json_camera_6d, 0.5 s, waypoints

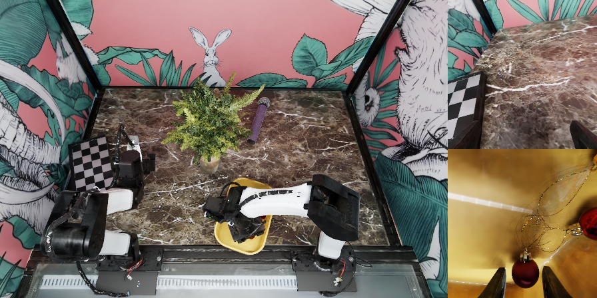R 85 281 884, 22 58 78, 93 -37 1, 39. L -324 19 978, -28 -50 82, 95 -3 30, 94. Camera 924, 2 -53 -85
{"right": {"position": [0.085, 0.281, 0.884], "rotation": [-0.302, -0.724, 0.620, 0.927, -0.375, 0.014], "gripper": 0.039}, "left": {"position": [-0.324, 0.019, 0.978], "rotation": [0.125, -0.865, -0.487, 0.953, -0.033, 0.302], "gripper": 0.094}}

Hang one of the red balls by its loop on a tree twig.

{"right": {"position": [0.086, 0.283, 0.886], "rotation": [-0.303, -0.724, 0.620, 0.927, -0.374, 0.017], "gripper": 0.038}, "left": {"position": [-0.324, 0.019, 0.978], "rotation": [0.126, -0.867, -0.483, 0.952, -0.031, 0.304], "gripper": 0.094}}
